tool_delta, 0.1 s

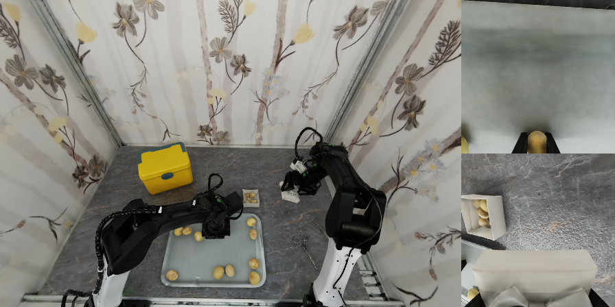R 252 687 432, -43 90 2, 90 43 -1, 72. L -47 787 288, -1 100 -1, 100 1 4, 15. Camera 803, 1 73 68, 100 -1 0

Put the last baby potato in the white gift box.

R500500500500500500497 L500500500500500500496
